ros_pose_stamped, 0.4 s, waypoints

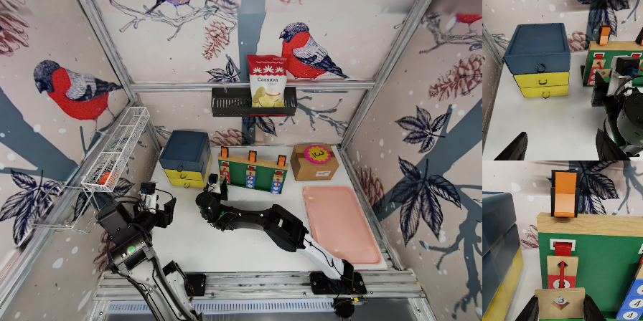R 394 156 159, 98 -19 -6, -18 -98 3, 42. L 210 322 304, 89 -19 -42, -21 -98 -1, 59. Camera -116 61 899, 64 0 -77, -1 -100 -1
right_pose: {position: {x: 0.3937, y: 0.1558, z: 0.1594}, orientation: {x: 0.726, y: -0.058, z: 0.681, w: 0.073}}
right_gripper: {position: 0.0419}
left_pose: {position: {x: 0.2100, y: 0.3222, z: 0.3042}, orientation: {x: 0.838, y: -0.091, z: 0.536, w: 0.054}}
left_gripper: {position: 0.0594}

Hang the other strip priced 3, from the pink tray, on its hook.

right_pose: {position: {x: 0.4038, y: 0.1545, z: 0.1576}, orientation: {x: 0.724, y: -0.070, z: 0.683, w: 0.072}}
right_gripper: {position: 0.0365}
left_pose: {position: {x: 0.2100, y: 0.3222, z: 0.3043}, orientation: {x: 0.838, y: -0.090, z: 0.535, w: 0.055}}
left_gripper: {position: 0.0599}
